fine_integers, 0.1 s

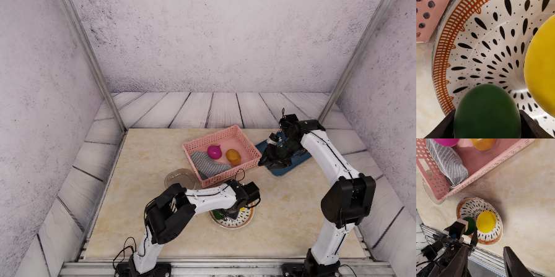R 354 -167 205, 2 47 -88, -7 -88 -47, 40. L 236 12 49, 28 17 -94, -34 -90 -27, 63. Camera -130 72 907, 67 0 -74, 0 -100 0
35425,-16673,20457,-26491,990,17,4023,23636,1192,4936,-28331,5612,-3647,6328

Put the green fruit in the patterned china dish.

35430,-16676,20460,-26491,1018,26,4034,23956,356,4716,-28375,5702,-3921,7822
